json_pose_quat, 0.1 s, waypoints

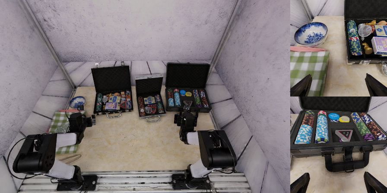R 378 -334 89, 86 -22 -46, -20 -97 10, 89. L 380 339 90, 86 14 -48, 13 -99 -5, 89. Camera -133 -58 884, 65 0 -76, -1 -100 0
{"right": {"position": [0.378, -0.334, 0.089], "rotation": [0.095, 0.853, -0.061, 0.510], "gripper": 0.089}, "left": {"position": [0.380, 0.339, 0.090], "rotation": [0.057, -0.860, -0.044, -0.505], "gripper": 0.089}}

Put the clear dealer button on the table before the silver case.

{"right": {"position": [0.392, -0.267, 0.100], "rotation": [0.051, 0.872, -0.016, 0.487]}}
